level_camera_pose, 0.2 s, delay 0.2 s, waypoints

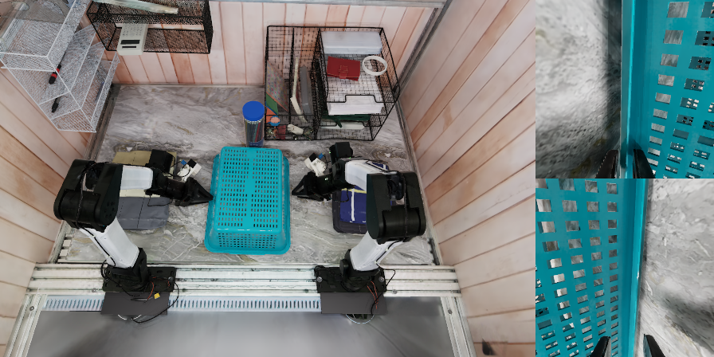R 113 908 430, -72 69 4, 70 72 2, 23. L -178 931 421, 82 57 0, 57 -82 0, 10. Camera 950, 2 88 47, 100 -2 0
R528727358428569504570572502023 L456733355582557500557418500010

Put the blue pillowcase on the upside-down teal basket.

R538717355452588504588548499036 L455733354582558499558418502005
